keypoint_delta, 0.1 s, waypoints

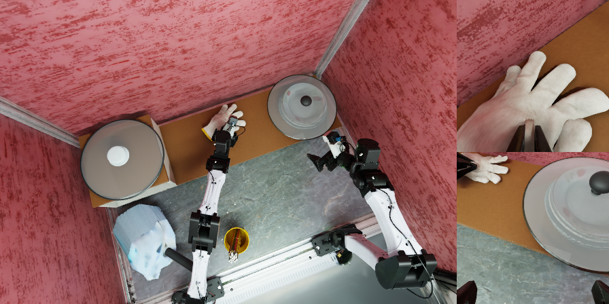R 346 868 248, -51 62 60, 77 1 64, 97. L -15 976 385, 11 46 88, 93 26 -26, 9. Camera 1064, -1 97 26, 100 1 0

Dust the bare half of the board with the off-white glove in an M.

R500500500497501496503501502 L556499445508514488525520487
